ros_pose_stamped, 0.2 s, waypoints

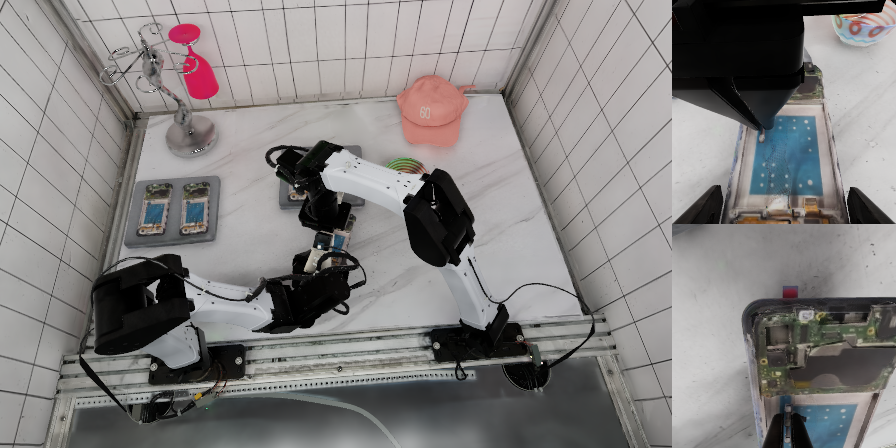R 263 6 79, -8 -3 -100, -35 -94 5, 3. L 199 11 73, 81 -30 -50, -35 -94 0, 73. Camera -161 7 901, 47 -2 -88, -8 -100 -1
right_pose: {position: {x: 0.2628, y: 0.0061, z: 0.0795}, orientation: {x: 0.983, y: -0.177, z: -0.038, w: 0.020}}
right_gripper: {position: 0.0033}
left_pose: {position: {x: 0.1987, y: 0.0115, z: 0.0733}, orientation: {x: 0.853, y: -0.153, z: 0.491, w: 0.087}}
left_gripper: {position: 0.0729}

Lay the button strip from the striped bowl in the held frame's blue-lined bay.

right_pose: {position: {x: 0.2655, y: 0.0119, z: 0.0830}, orientation: {x: 0.984, y: -0.177, z: -0.032, w: 0.002}}
right_gripper: {position: 0.0000}
left_pose: {position: {x: 0.1987, y: 0.0114, z: 0.0733}, orientation: {x: 0.853, y: -0.154, z: 0.491, w: 0.087}}
left_gripper: {position: 0.0317}
